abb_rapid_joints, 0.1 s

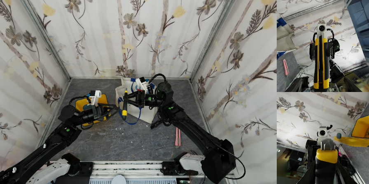R joints 30 73 59 13 -57 68, 247 1 375, 6 100 -1, 36 -4 -93, 34. L joints -28 52 35 28 45 -80, 199 54 360, 25 -96 12, -36 2 93, 80. Camera -125 -43 891, 63 -2 -78, -1 -100 2
T_ROB_R: MoveAbsJ [29.7,73.0,58.7,13.5,-56.5,67.7], vmax, fine, tool0;
T_ROB_R: g_MoveTo 34.3;
T_ROB_L: MoveAbsJ [-27.7,51.5,34.8,28.4,45.1,-79.6], vmax, fine, tool0;
T_ROB_L: g_MoveTo 80.0;

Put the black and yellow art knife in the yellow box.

T_ROB_R: g_MoveTo 0.0;
T_ROB_L: MoveAbsJ [-30.8,54.3,37.9,26.7,40.9,-77.9], vmax, fine, tool0;
T_ROB_L: g_MoveTo 80.6;
